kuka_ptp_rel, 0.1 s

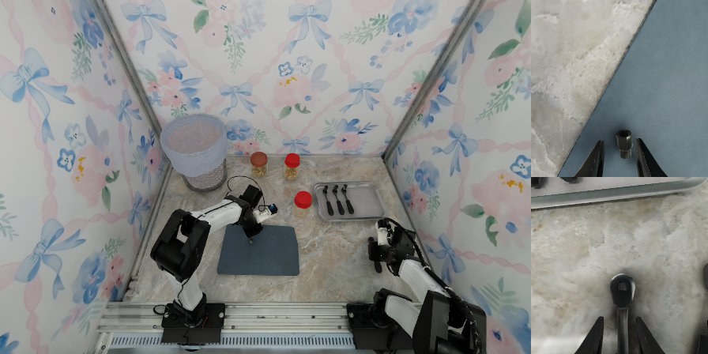R joints -19 60 16 -12 -9 -13, 232 -360 26, 55 -4 -83, -7 -100 0, 30. L joints -29 101 61 -35 7 33, 303 110 42, 14 -24 -96, -89 -45 -2, 28. Camera -117 74 901, 63 0 -78, 0 -100 1

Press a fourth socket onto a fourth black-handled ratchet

R: PTP_REL {A1 -0.03, A2 0.13, A3 -0.14, A4 0.22, A5 0.00, A6 0.00}
R: GRIP(31.2)
L: PTP_REL {A1 -0.12, A2 0.24, A3 -0.07, A4 0.29, A5 -0.11, A6 -0.10}
L: GRIP(28.8)
